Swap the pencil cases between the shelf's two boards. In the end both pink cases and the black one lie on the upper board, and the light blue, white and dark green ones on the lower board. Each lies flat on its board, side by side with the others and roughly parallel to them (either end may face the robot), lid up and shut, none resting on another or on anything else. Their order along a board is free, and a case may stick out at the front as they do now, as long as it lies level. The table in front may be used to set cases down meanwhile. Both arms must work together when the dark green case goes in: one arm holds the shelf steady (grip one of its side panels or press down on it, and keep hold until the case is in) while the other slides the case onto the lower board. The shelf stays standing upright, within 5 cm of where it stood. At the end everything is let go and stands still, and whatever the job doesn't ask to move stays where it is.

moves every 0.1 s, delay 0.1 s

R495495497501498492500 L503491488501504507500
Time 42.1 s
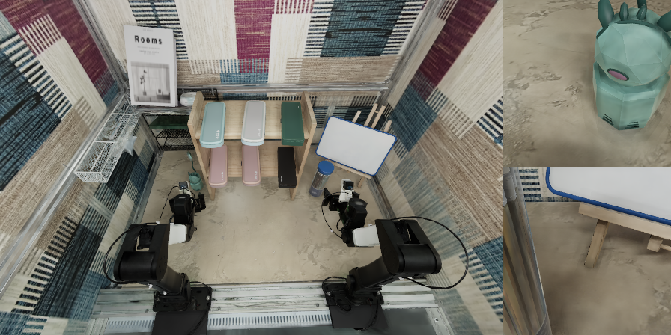C552 R591699376502525597600499498093 L427708374479546587598506520093

R491490494503495485500 L506482477502508513500
R491489494503495485500 L506481478503508513500
R490483493505495484500 L510471480506509514500
R488480492506495483500 L515470481507510515500
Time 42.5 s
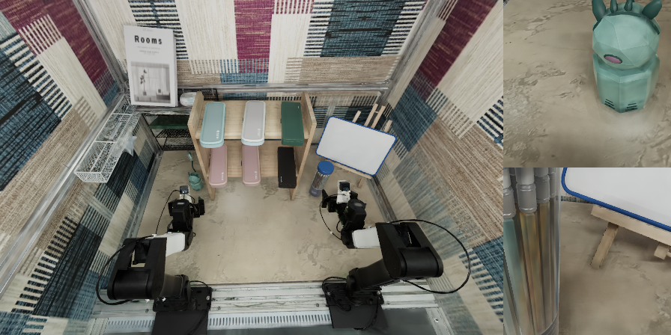C552 R588698375500524597599489503093 L428704368480543588598514515093

R487482491505495484500 L515475479505509515500
R486481490506494482500 L518471481506509516500
R486482490506494481500 L519472483506509518500
R488486491505495483500 L516479485504507516500
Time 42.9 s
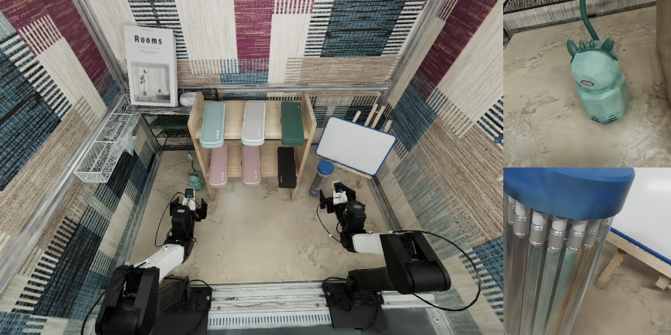C552 R583692372495518598596473510093 L435695363487533594597526505093

R487484491506495483500 L518479486504507517500
R487484490506495482500 L521479488504508518500
R488486490505496483500 L520481489504507516500
R487485490506495483500 L520478489505507516500
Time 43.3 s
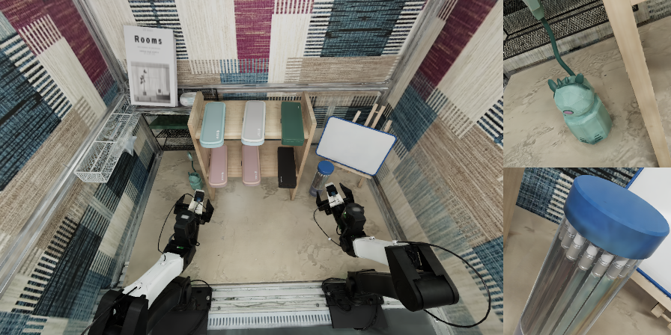C552 R577687370490514599589457515093 L444687359494524597592539496093

R487486490506495482500 L521477490505507517500
R488489490505496483500 L520477491504507516500
R487487490506495483500 L523471493506508516500
R487487490506495483500 L524465495507508516500
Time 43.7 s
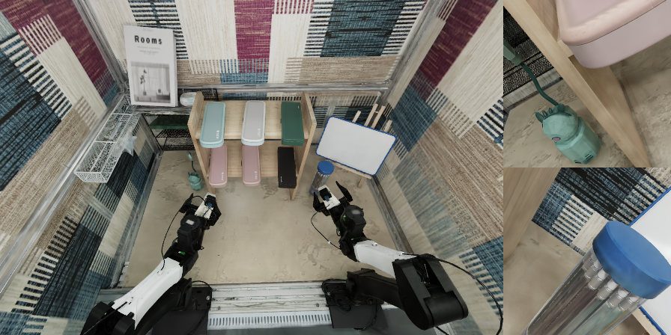C552 R572682367484509598580442518093 L452682355502520598584552487093

R488489490505496483500 L525462496508508515500
R487489490506495483500 L526458497509508515500
R487489490506495483500 L525457498509507515500
R487489491506496483500 L526457499509507515500
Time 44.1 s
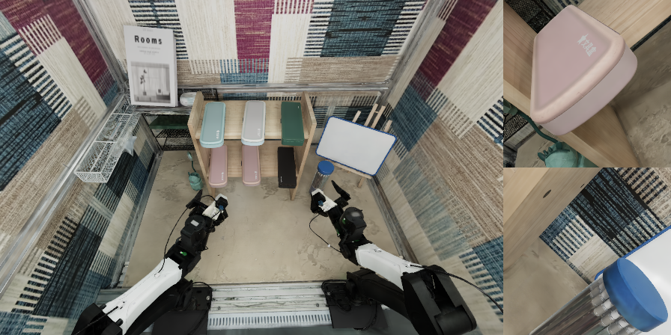C552 R567678364478506597568429520093 L462674353512516598574565481093

R486488490506495483500 L527456500509507515500
R486487490506495483500 L527458501508507515500
R488486491507496484500 L527459501508507515500
R487484492508495484500 L527458501509507515500
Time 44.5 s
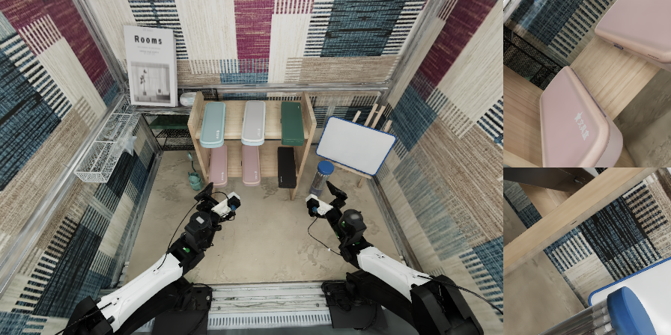C552 R562676360471505596554418520093 L472663353521511597562576479093

R486483492508495484500 L528458500509508515500
R486481492508495484500 L529458500509508515500
R485477492509495484500 L530457500509508515500
R485476493510495485500 L531458500509508515500
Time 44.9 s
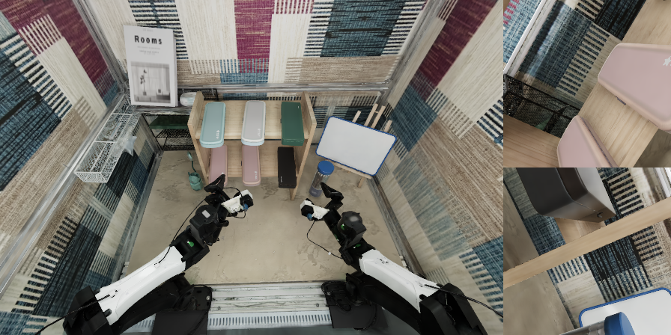C552 R557674357465504594539410519093 L482652353529507595548585479093

R486478493510495485500 L531459499509508515500
R486479493509495485500 L531459499509508515500
R486478493509495485500 L531460499509509515500
R485476492510495485500 L532460500510509515500
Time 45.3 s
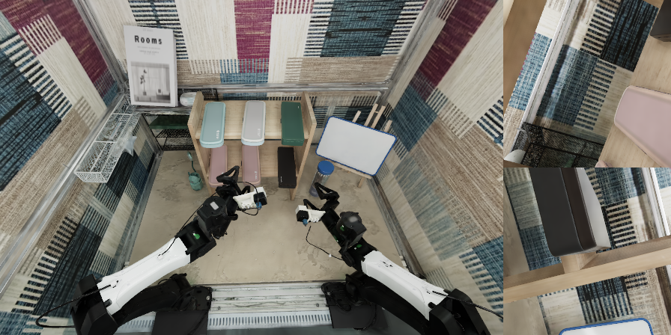C552 R552670354458504591523404514093 L493642353537505593533593482093

R485477493509495486500 L533461500510510514500
R486479494509496487500 L535462501510510514500
R487478496509496488500 L536462501509511514500
R488478497508497490500 L535463503509510514500
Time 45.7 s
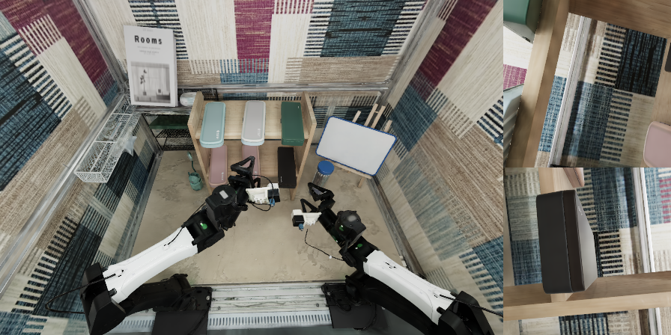C552 R546666352452504588508401509093 L504632354545503589518598487093

R490479499507497493500 L531466503509509512500
R491480500505498495500 L527472503508508511500
R493484501504499496500 L521478502506507509500
R495486500503499498500 L517480502505505506500
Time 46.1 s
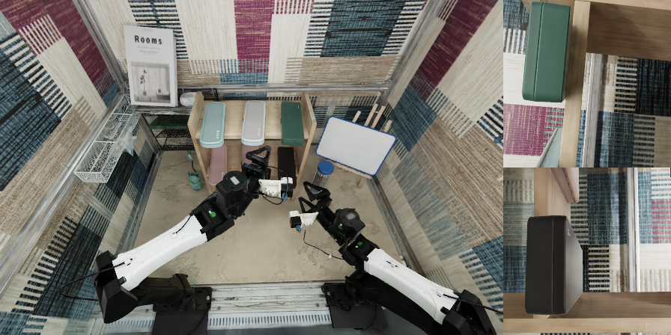C552 R543663351449504586500400504093 L513623356552503585505600493093

R498488500 L514481502504504504500
R500489501 L512482501503503503500
R500487501 L510483501503503502500
R500487501 L509483501503503501500
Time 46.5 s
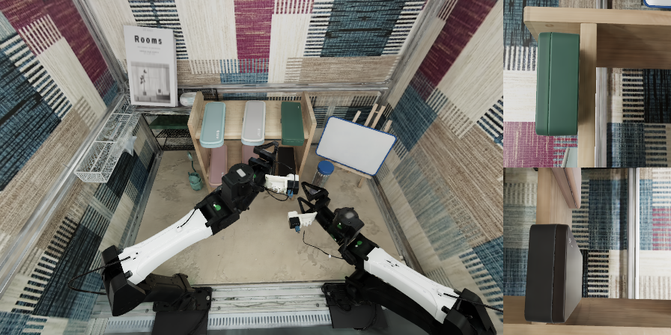C552 R542663351448505585497400504093 L517620358554504584500600495093

R500487501 L508484501503503500500
R501488501 L508483501503503500500
R501492501 L507484501503502500500
R501496500 L505485500503502500500
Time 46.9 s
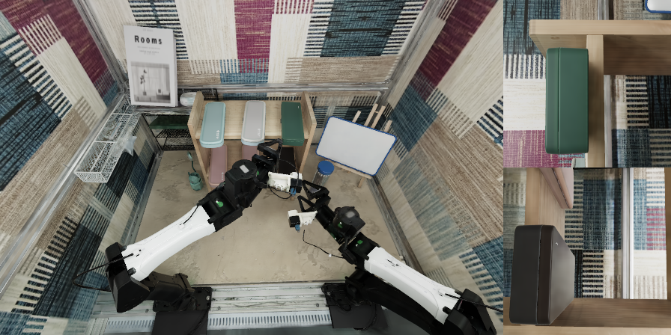C552 R541660351448503585498400502093 L520619358556504583498600496093

R501498500 L503487500
L502488499
L501488499
L501488499
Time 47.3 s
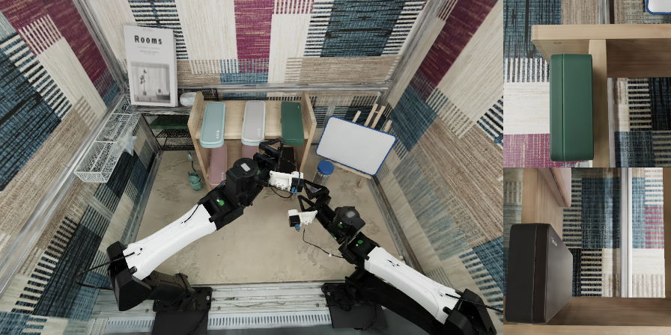C552 R542660351448503585498400502093 L521618359556505583496600497093

L501488499
L501489499
L500493500
L500498500
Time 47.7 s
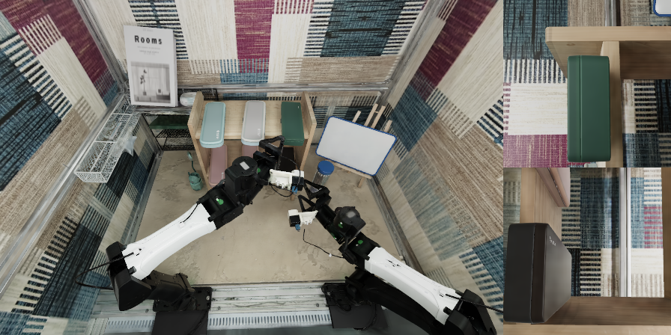C552 R542660351448502586498400502093 L521615358557503582498600498093

hold
hold
R493506508 L509500509
R486513517 L517499518499501500500
R480518526 L523498526
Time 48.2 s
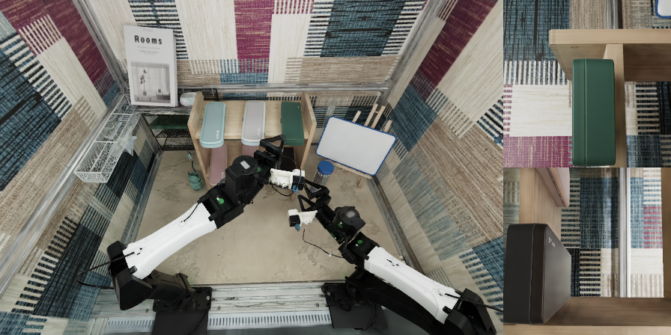C552 R541660352448502585498400502093 L522615359558502582498600499093

R478517530 L522499527
R486503521503499503500 L511500519
R488488519507499505500 L509499515
R490485519507499505500 L508498513
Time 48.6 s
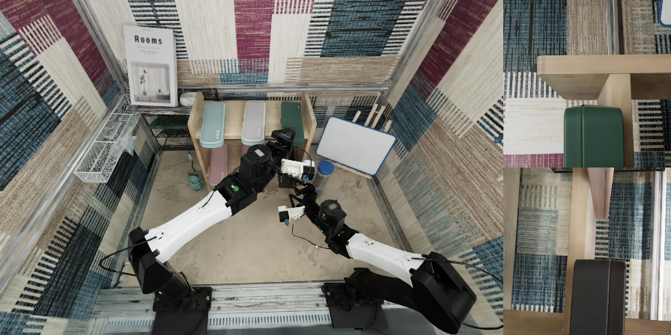C552 R535670360448509585495400507093 L530615367558503581497600498093

R490491517505499503500 L507496512
R492498515503499502500 L506500512
R493499512 L505502511499499500500
R494500509 L503502509
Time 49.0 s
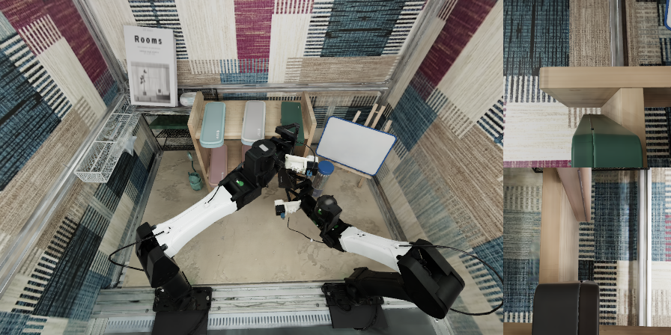C552 R532668365448504586497400503093 L533614370559502581498600499093

R496500506501499501460 L501502506499499500460
R498500502501499501460 L498502504499499500460
R499500502501499501460 L498500503500499499460
R499502501500499500460 L497500503500499499460
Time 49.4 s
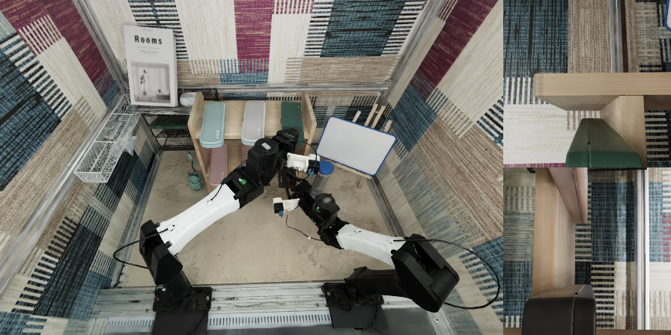C552 R531667367448502586498400502049 L534615372559503581497600499050

R499503501500499500460 L497500503500499499460
R499502501500499500474 L498500502500499499474
R499501501500499500475 L499500501500499499475
R499500500500499500475 L500500500500500499475
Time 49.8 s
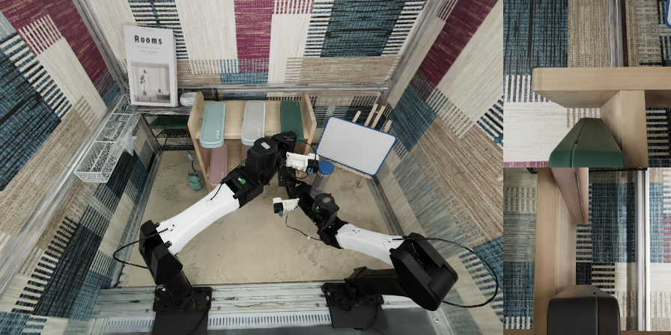C552 R531668367448502585498400502026 L533615372558503581497600499026

R500491500 L500491500
R500482500 L500482500
R500482500 L500482500
R501485498 L498485499
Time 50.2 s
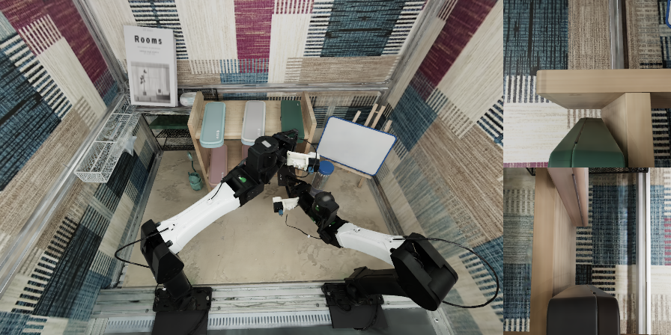C552 R530666368447503585498400502026 L534613373558503581498600498026

R502492498 L498494498
R501498498
R501497498 L499498499
R502495498 L499497499
